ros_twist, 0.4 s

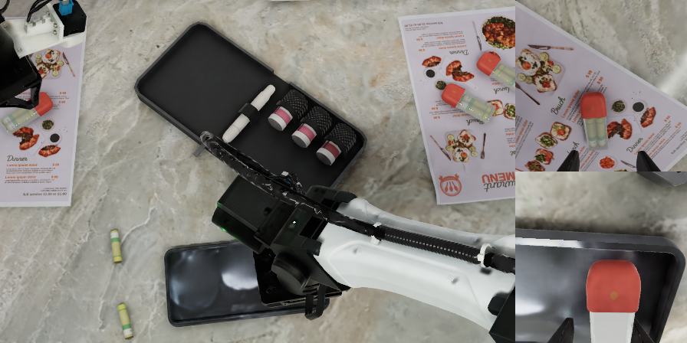R 176 -56 21, 3 1 -100, 17 -99 0, 39. L 413 294 86, 2 -8 -100, -85 -52 2, 41. Camera 3 -4 850, 36 0 -93, 0 -100 0

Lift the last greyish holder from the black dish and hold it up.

right_twist: {linear: {x: 0.000, y: 0.000, z: 0.000}, angular: {x: 0.00, y: 0.00, z: 0.00}}
right_gripper: {position: 0.038}
left_twist: {linear: {x: 0.000, y: 0.000, z: 0.000}, angular: {x: 0.00, y: 0.00, z: 0.00}}
left_gripper: {position: 0.042}
